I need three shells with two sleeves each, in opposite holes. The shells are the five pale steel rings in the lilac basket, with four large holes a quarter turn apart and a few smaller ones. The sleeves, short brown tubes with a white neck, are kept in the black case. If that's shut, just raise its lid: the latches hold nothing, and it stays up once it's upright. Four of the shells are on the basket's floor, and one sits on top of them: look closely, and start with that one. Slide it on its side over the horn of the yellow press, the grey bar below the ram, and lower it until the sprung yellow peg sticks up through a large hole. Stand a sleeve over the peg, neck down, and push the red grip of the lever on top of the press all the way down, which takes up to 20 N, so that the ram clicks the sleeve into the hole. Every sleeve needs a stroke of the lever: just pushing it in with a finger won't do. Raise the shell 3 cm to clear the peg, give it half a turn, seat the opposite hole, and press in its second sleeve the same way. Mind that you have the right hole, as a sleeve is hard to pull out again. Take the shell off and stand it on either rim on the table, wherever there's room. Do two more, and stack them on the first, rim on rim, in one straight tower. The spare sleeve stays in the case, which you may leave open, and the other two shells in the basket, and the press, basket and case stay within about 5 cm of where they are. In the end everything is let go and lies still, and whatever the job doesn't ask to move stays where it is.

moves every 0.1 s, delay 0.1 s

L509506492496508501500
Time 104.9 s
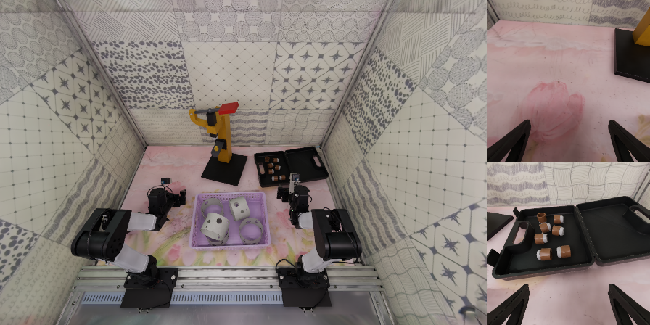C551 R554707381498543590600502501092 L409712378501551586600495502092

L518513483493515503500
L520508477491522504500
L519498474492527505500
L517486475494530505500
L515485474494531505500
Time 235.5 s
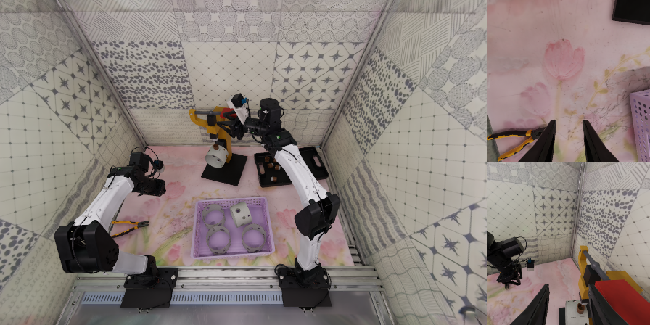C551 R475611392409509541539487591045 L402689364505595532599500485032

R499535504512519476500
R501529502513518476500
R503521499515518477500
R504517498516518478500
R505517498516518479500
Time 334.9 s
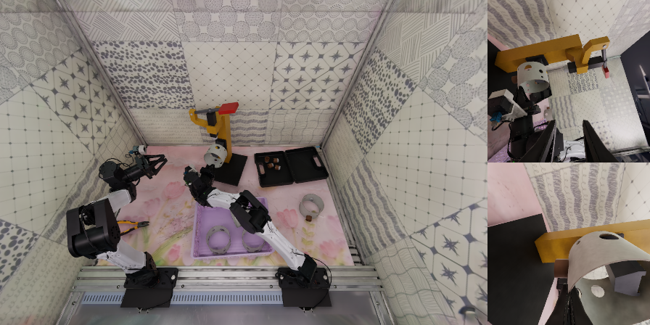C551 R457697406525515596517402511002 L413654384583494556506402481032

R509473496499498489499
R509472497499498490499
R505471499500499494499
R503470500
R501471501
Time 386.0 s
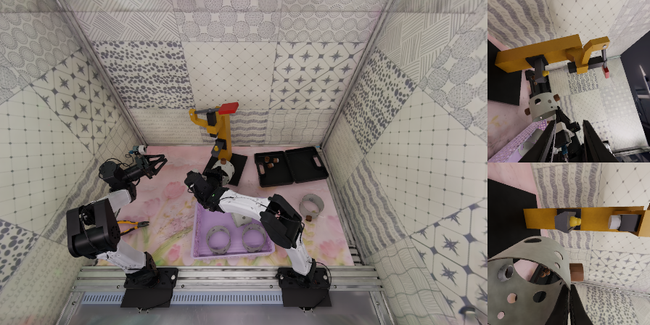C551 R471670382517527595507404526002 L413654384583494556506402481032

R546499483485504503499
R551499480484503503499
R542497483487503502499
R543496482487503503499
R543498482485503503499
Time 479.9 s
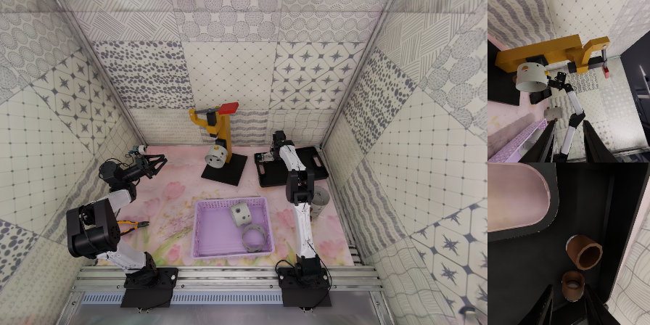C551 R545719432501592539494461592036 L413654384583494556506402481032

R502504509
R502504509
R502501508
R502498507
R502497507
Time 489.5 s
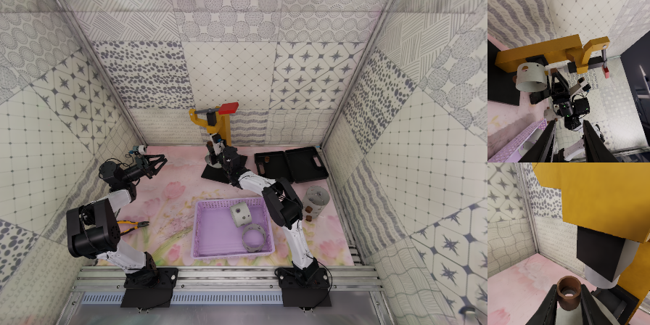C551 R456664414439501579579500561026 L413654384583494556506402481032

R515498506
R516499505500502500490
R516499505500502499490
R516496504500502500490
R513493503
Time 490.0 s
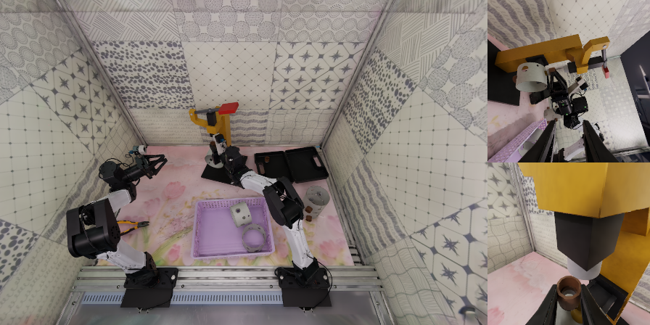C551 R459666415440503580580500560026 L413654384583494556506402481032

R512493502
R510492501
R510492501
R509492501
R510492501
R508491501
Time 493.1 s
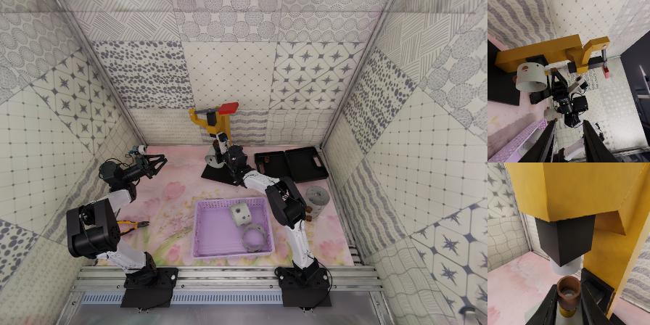C551 R462666416442503581581500558026 L413654384583494556506402481032

R499506501
R499506501
R499507501
R499508501
R499507500
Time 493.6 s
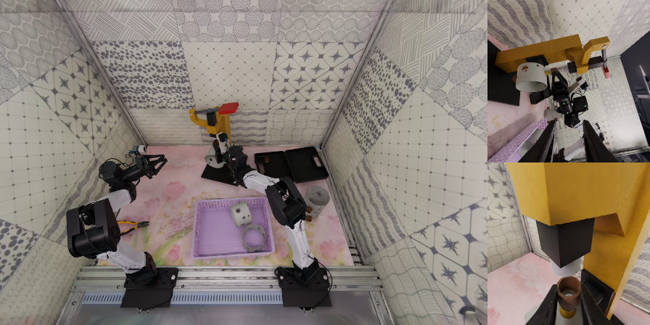C551 R462666416442502581581500558026 L413654384583494556506402481032

R499506500
R499503500
hold
R500502500
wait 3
R500503500499500499490
R499505500
R499505500
R499504500
R499503500
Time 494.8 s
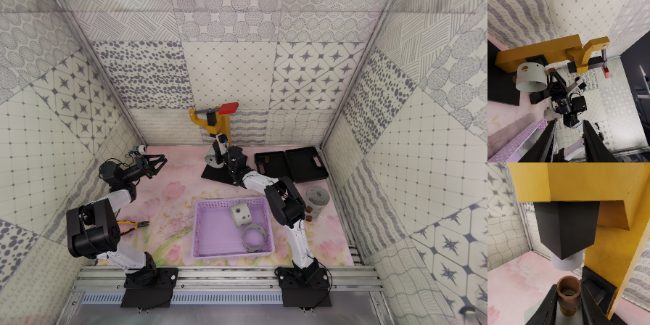C551 R462668416442503581581500559026 L413654384583494556506402481032

hold
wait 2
R500500499499500499523
R500500499499500499523
R500500499499500499520
hold
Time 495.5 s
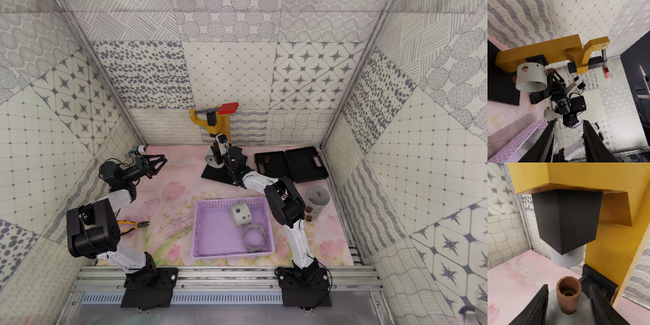C551 R462669416441505581581500559047 L413654384583494556506402481032

R500498500
R500496500
R504495494
R509493488500501500500
R515490475498503498500
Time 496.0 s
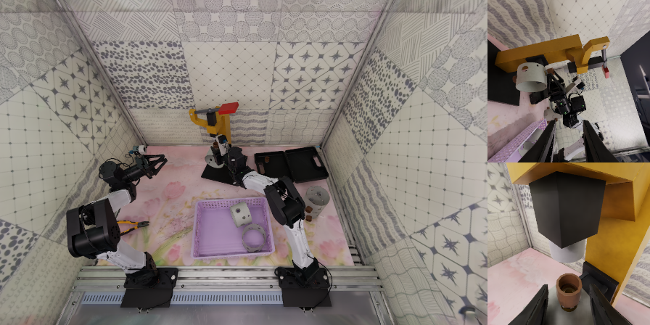C551 R462670416442506581581500559048 L413654384583494556506402481032

R520487464496505497500
R517484469496505498500
R504467463500498500500
R493455457502492503500
R493445450503484505460
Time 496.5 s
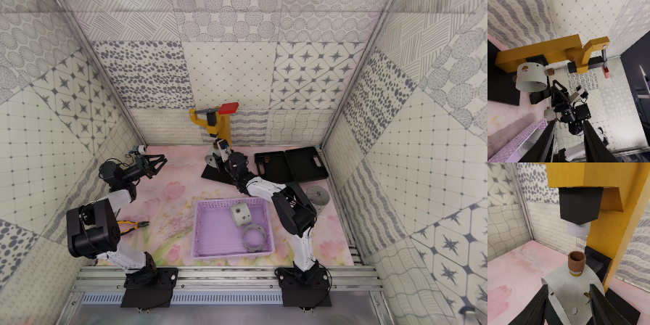C551 R465668404443513581582500557048 L413654384583494556506402481032

R495435449504479507460
R514429461505475509472
R529431470505473510494
R543435479504473510500
R547438481503472510500
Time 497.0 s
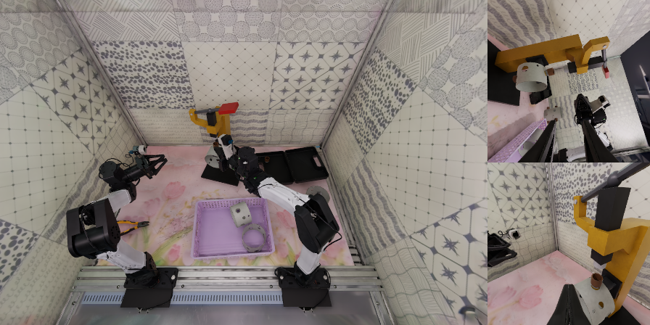C551 R468644389424502565566501576000 L413654384583494556506402481032

R543439483502474509500
R539433485502476509500
R537427494501481509500
R535426502500485508500
R529429512499488507500
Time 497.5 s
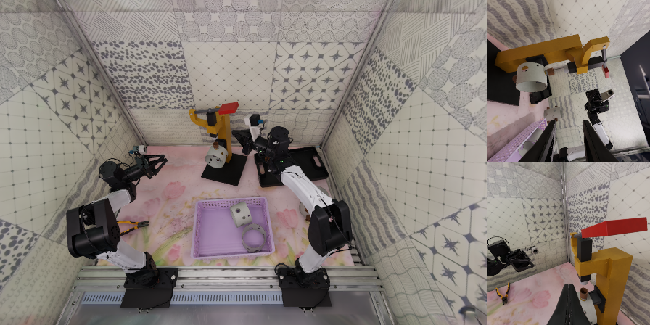C551 R487621391413490548548504588000 L413654384583494556506402481032

R523441523496490506500
R515461536494495503500
R510473543494500502500
R496485540495501501500
R485493534497502500500
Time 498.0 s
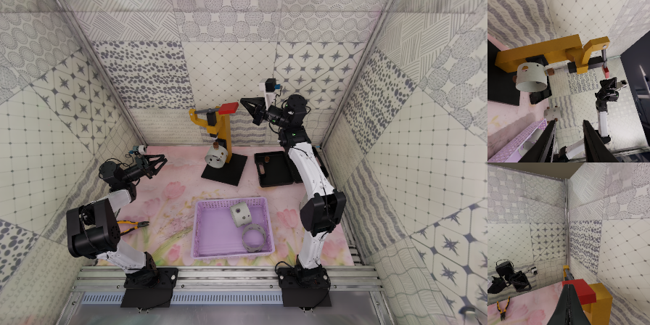C551 R494595402411481541542500591000 L413654384583494556506402481032

R476504524498500499500
R469511516499499498500
R470524506500496495500
R475532501502494492500
R488541501500495490500
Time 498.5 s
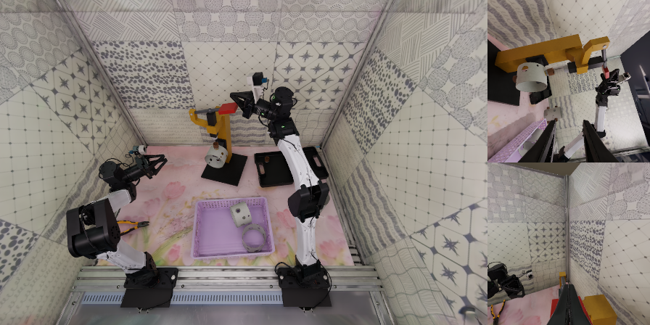C551 R484597409409482538539498592000 L413654384583494556506402481032

R495549503497496489500
R499552502495496489500
R498558502493495488500
R497567503490494487500
R496570504488494488500
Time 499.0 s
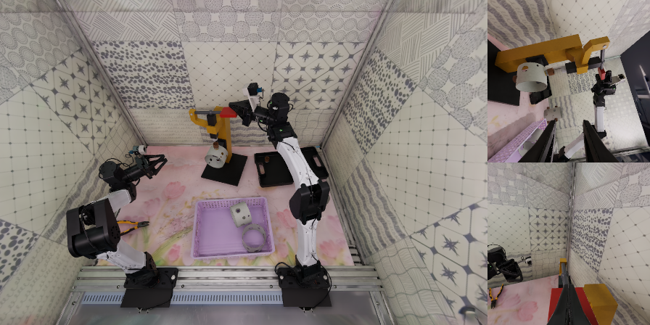C551 R483607409407489535536490593000 L413654384583494556506402481032

R495576506487496488500
R495581509487498488500
R494572508488498490500
R494571507486499490500
R495568506485499491500
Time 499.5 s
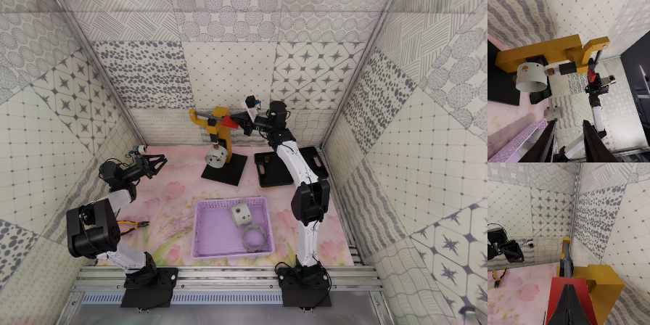C551 R483622409405499532532488594000 L413654384583494556506402481032

R496566505484500491500
R497562504484500492500
R498558504484500492500
R499553503485500493500
R499551503484500493500
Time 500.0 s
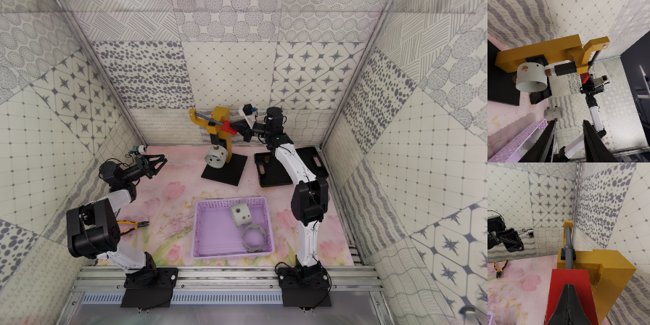C551 R482631409405505531531490595000 L413654384583494556506402481032

R499553503484500494500
R499554503484501494500
R499555503484501495500
R499554503484501495500
R499557503483500495500
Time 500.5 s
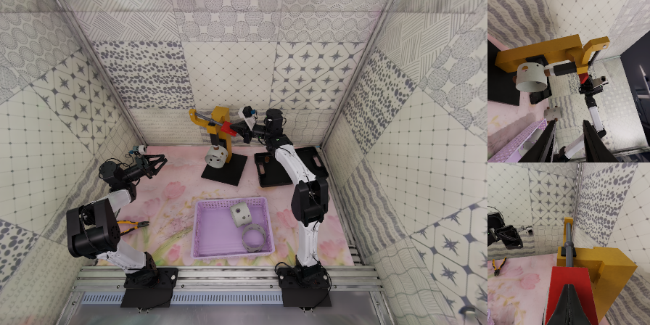C551 R483633409405505532531488594000 L413654384583494556506402481032

R499558503482500494500
R498558503481500494500
R498558504480500494500
R498558504480500494500
R498558504480500494500
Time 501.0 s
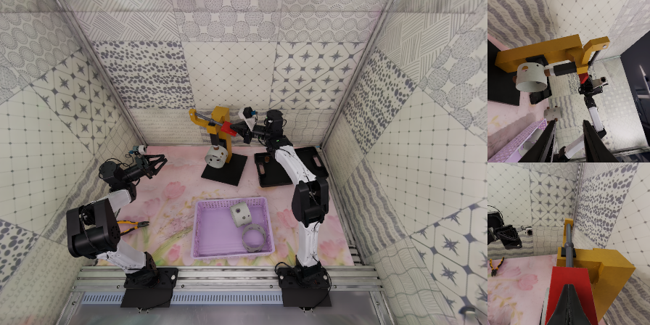C551 R483633409405503532531485594000 L413654384583494556506402481032

R498558504480500494500
R498558504479500494500
R498558504479500494500
R498558504479500494500
R499559501473500492500
R500559498466500490500
R500534498469500493500
R499508499475500497500
R499482501486500505500
R500459501496501512500
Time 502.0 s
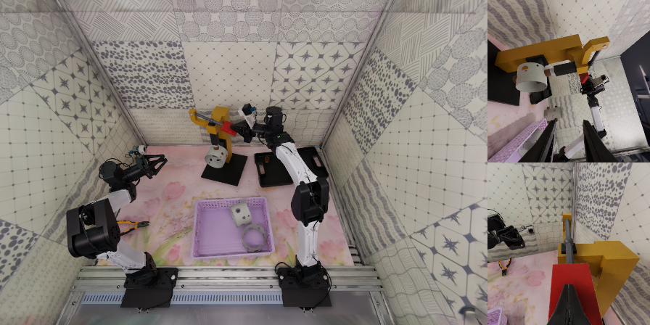C551 R483632409406511532532498595000 L413654384583494556506402481032

R503442499501504517500
R506425498504506520500
R507424486505509512500
R507426474505511504500
R502444458506510496500
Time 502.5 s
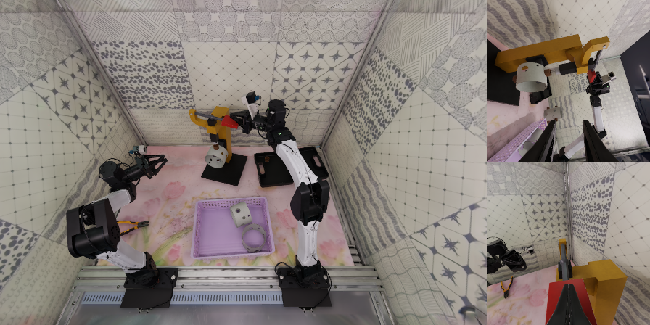C551 R483618410407499538538505592000 L413654384583494556506402481032

R499461449506509492500
R499479454506507491500
R498500467508509487540
R498516479510511484540
R498528489512513480532
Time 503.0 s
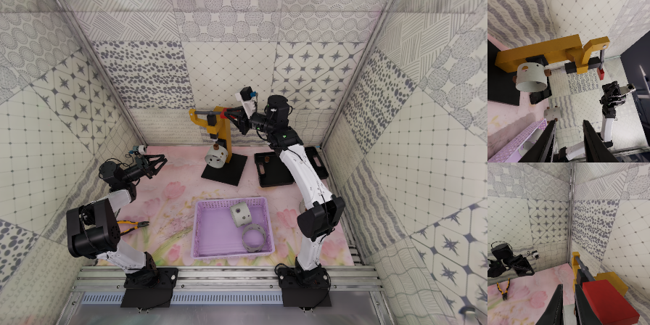C551 R480605393411502545545492589027 L413654384583494556506402481032

R500529492515514479507
R503524495517515479500
R506521496519516480500
R506518496520516480500
R506516497520516481500
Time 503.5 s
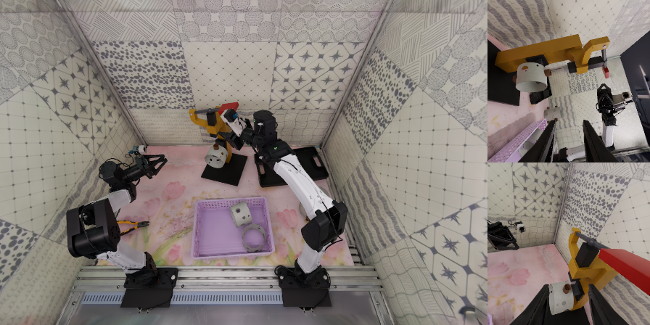C551 R477622390421519558551468580046 L413654384583494556506402481032

R505512499522515481500
R505509501523515482500
R504507502523515483500
R503506503523516483500
R501504504523516484500
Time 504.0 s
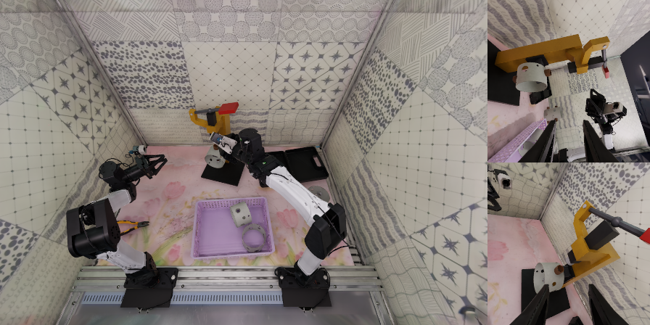C551 R474637388436528572547440565046 L413654384583494556506402481032

R501504505523516484500
R499505508522516485500
R497509510522516484500
R494515513520516484500
R492523513519516482500
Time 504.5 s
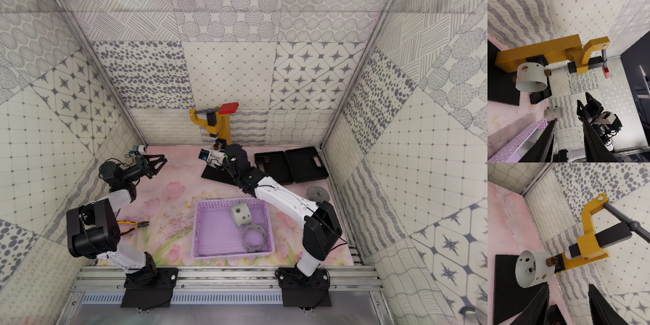C551 R470645388454524585536417543046 L413654384583494556506402481032

R491524514518515482500
R491522513519515483500
R490519513519515483500
R490518512519515483500
R490518512519515483500
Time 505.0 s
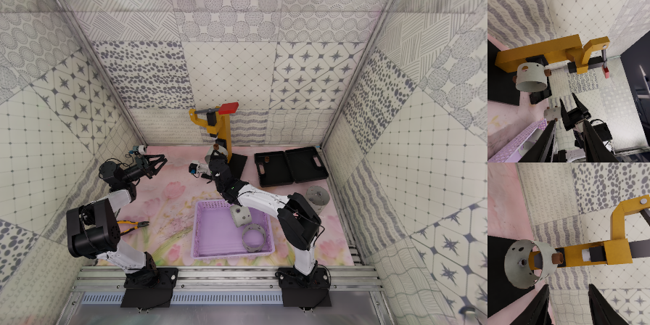C551 R463660391472518594515404523046 L413654384583494556506402481032

R491515512519515483500
R496501509515511490500
R497494510512508496500
R498487511510506501500
R496490512508505503500
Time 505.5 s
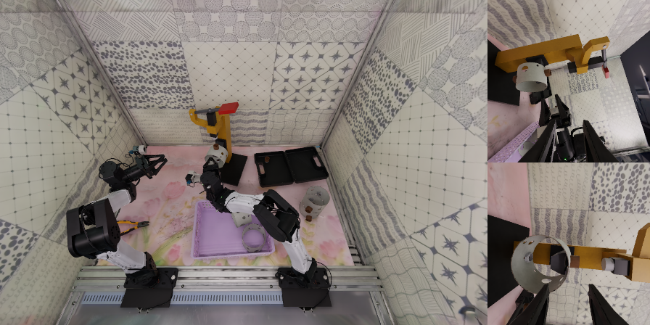C551 R459672394486509599494401508046 L413654384583494556506402481032

R495499511505504502500
R496503509503503501500
R496501508503502502500
R497498507503502503500
R497497507504502503500
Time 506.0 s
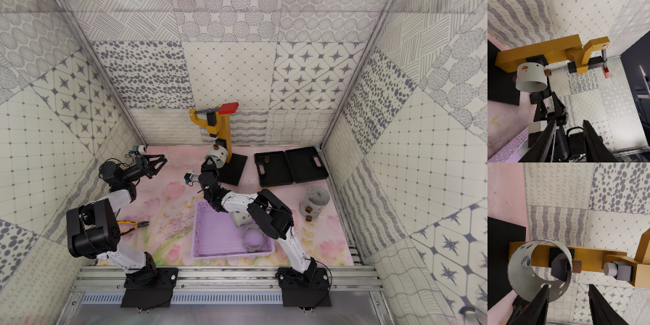C551 R457675396488508599491401507046 L413654384583494556506402481032

R497499507503502503500
R497500507503502503500
R497498506503501503500
R498495505503501504500
R499492504503501504500
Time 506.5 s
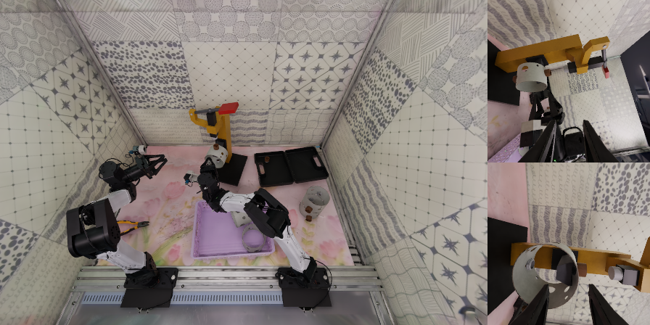C551 R456678397489507599489401506046 L413654384583494556506402481032

R500490504503501505500
R500491504503501504500
R500492504503501504500
R500493504502501504500
R501496503
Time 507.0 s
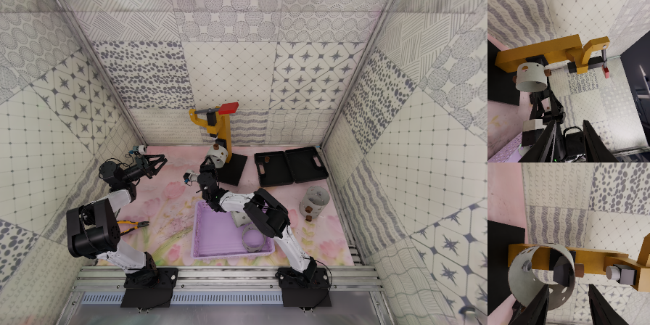C551 R456676398490505599492400504046 L413654384583494556506402481032

R501499502
hold
hold
hold
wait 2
R501500502
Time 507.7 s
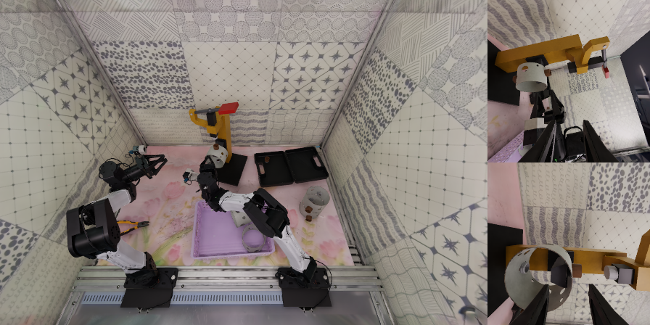C551 R456676398490504599493400504046 L413654384583494556506402481032

R502500504501500500500
R503499508501501501500
R504499513501502501500
R506498517501503501500
R508497517501503501500
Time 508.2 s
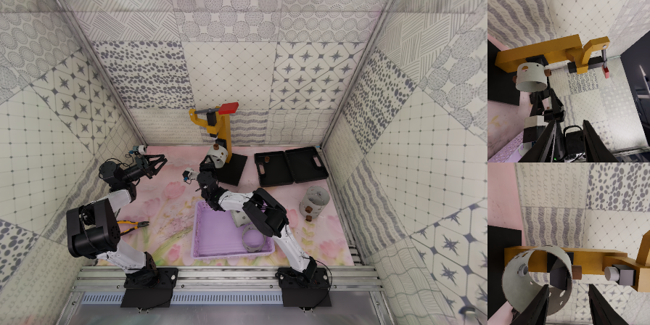C551 R455675400491503600495400503046 L413654384583494556506402481032

R507499512
R505501510500502500500
R504501509
R504501510501501500500
R506502511500502500500
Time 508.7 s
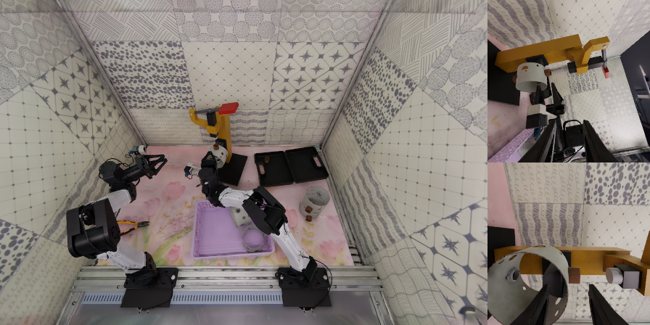C551 R457674404494502600497400501046 L413654384583494556506402481032

R505501511
R504500509501502500500
R503500506
R503502504
R503502502
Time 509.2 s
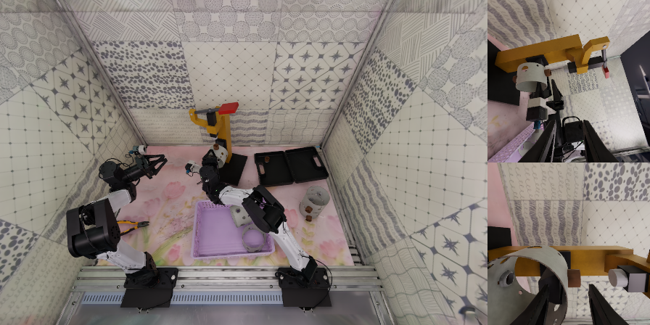C551 R458674407495501600498400500046 L413654384583494556506402481032

R503501502
R503500502
R503500502
R503500502
R502500501
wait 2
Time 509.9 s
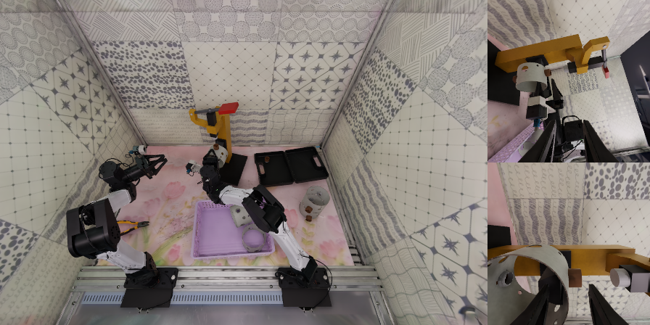C551 R459674408496500600498400500046 L413654384583494556506402481032

hold
R500501500499499499460
R500501500499499500460
R500501500499499500475
hold
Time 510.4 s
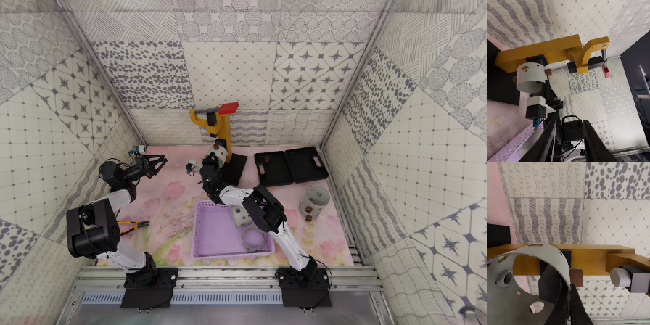C551 R459675408496501600497400501003 L413654384583494556506402481032

hold
hold
hold
hold
R500498500499500499499
R500498500498500497499
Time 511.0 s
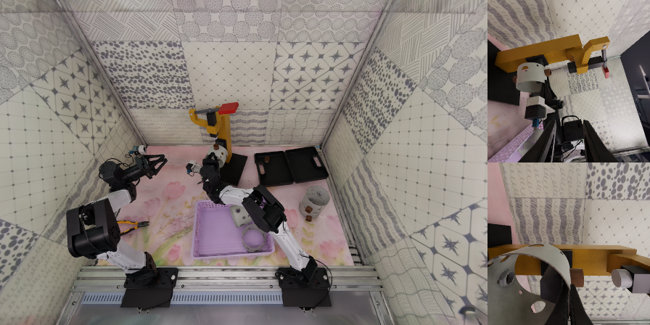C551 R459675408496501600497400501002 L413654384583494556506402481032

R500478500499500499499
R500459500500500500499
R500460499
R500461499502500502499
R501463499504500505499
R501463499505500506499
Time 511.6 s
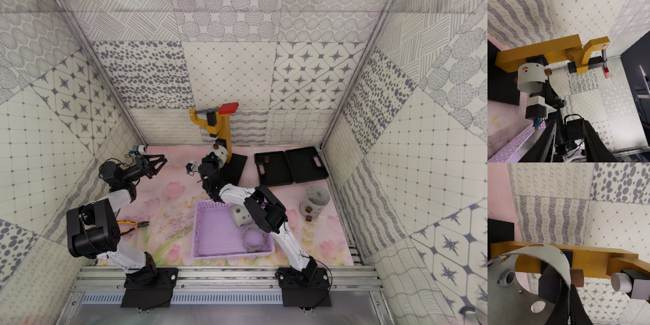C551 R459674408496506600492400506002 L413654384583494556506402481032

R501463499505500506499
R501462499505500506499
R501464499506500506499
R501469499505500506499
R500481499504500504499
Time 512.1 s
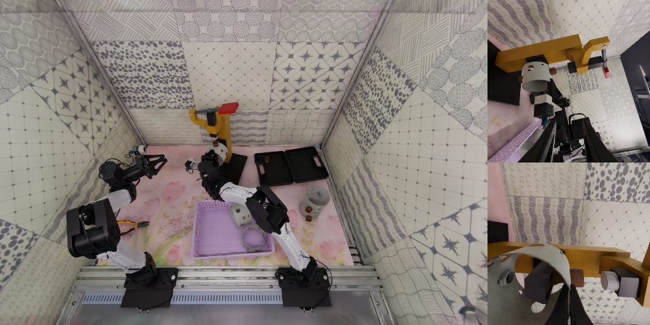C551 R459669408496504600494400504002 L413654384583494556506402481032

R500491499502500502499
R499498500
hold
hold
R501498494502502502499
R502496487502504502499
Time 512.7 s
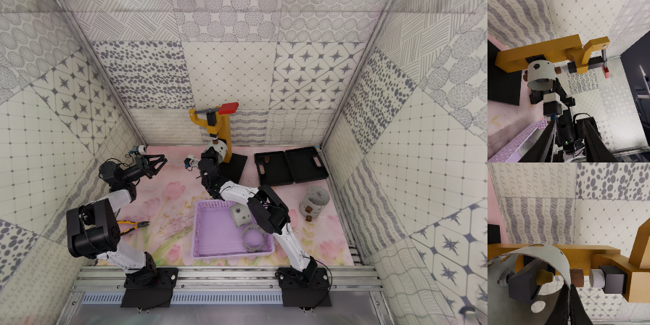C551 R459665408496502600497400502002 L413654384583494556506402481032

R499498474502504502499
R495503461500504500499
R492505463
R492509460497501499499
R498514460494502500499
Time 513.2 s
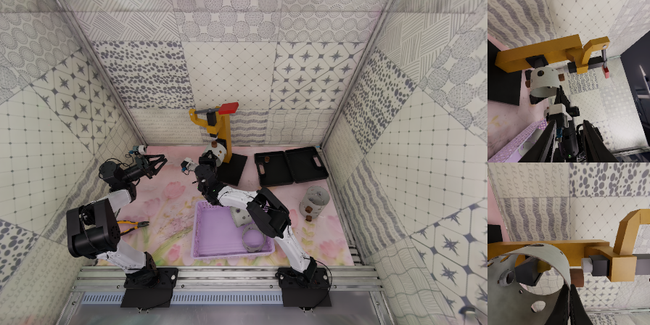C551 R456662398498499600501400499002 L413654384583494556506402481032

R514521460489505502499
R524525461485507504499
R523526470485507503499
R531523475485508503499
R537523477484509503499
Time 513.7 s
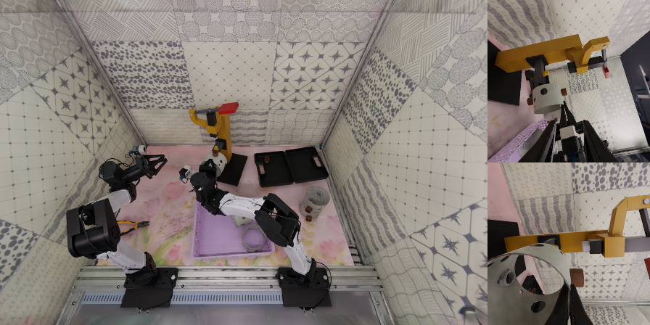C551 R462662386502509600512401509002 L413654384583494556506402481032

R544525475483510501499
R547521474483511502499
R549519473483511502499
R551521473483511502499
R553521473482512502499
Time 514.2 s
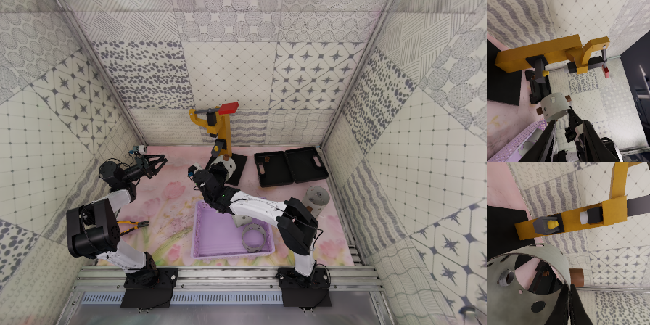C551 R474659379507523597525405521002 L413654384583494556506402481032

R553521473482511502499
R550521475482511501499
R551517477483511503499
R552513477483511504499
R547510479484510504499
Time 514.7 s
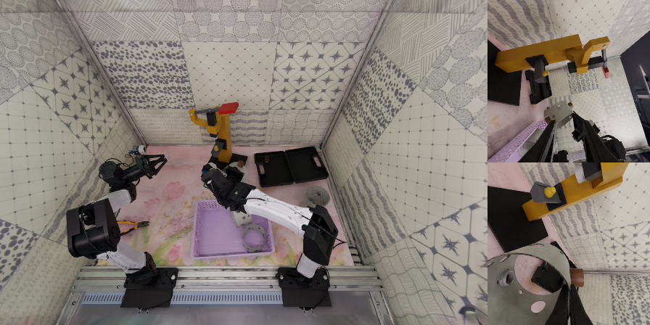C551 R489658371512540591540414532002 L413654384583494556506402481032

R548507480484510505499
R549508480483509505499
R544512482484508503499
R546514482483508503499
R546515482482507504499
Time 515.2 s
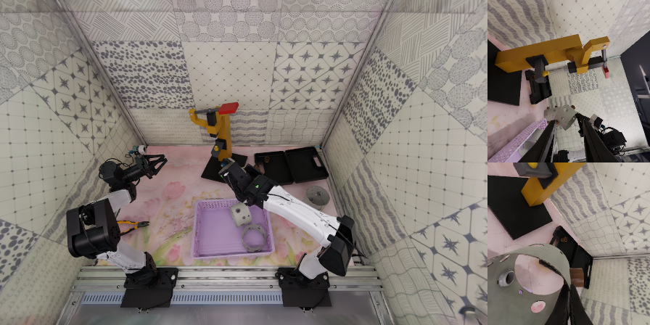C551 R505654365512554583557427538002 L413654384583494556506402481032

R542516484483506503499
R544516484482506504499
R544518484481505505499
R539521486482504503499
R540522486481504504499
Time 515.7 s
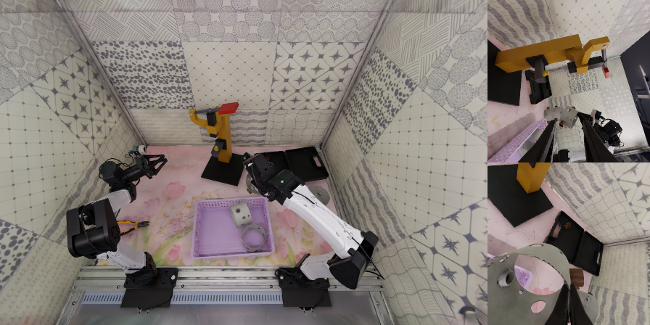C551 R521652362510566575570442542002 L413654384583494556506402481032

R539524485480502505499
R537525486480501504499
R539526486480501504499
R536527486480500505499
R536527488479500506499
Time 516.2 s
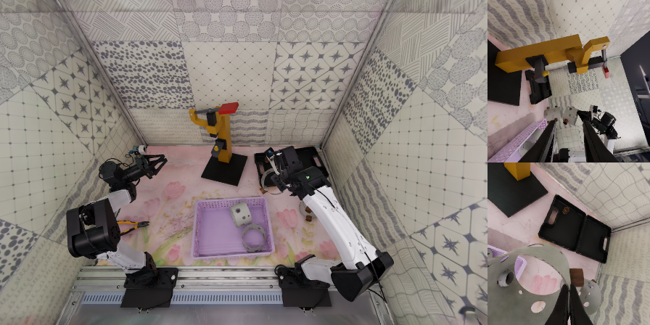C551 R538653361507575566581457541002 L413654384583494556506402481032

R536527488479500506499
R535526487480500507499
R535527488479500508499
R521528489481498507499
R520529490480498508499
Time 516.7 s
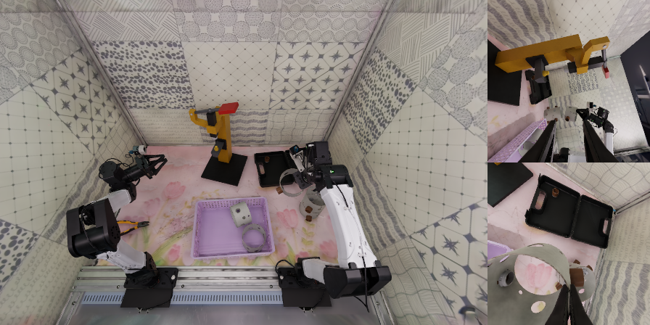C551 R558654360506582557588469536002 L413654384583494556506402481032

R522531489479499509499
R530531489477502511499
R524529488479502509499
R521530487479501511499
R521530484478502514499
